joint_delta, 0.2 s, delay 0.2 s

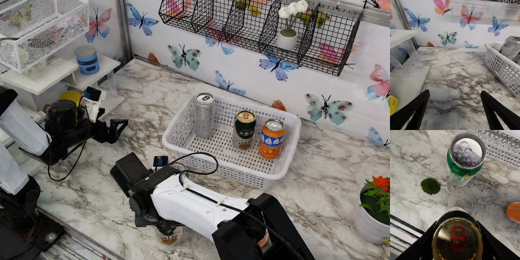R joints 72 85 57 -43 22 38, 155 -21 100, 44 18 -88, 49 -87 7, 66. L joints 3 83 11 57 7 0, 352 303 100, 96 -7 -26, -7 -100 4, 93. Camera -229 -328 823, 62 37 -69, 51 -86 0

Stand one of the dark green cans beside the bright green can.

R505483469585507480486
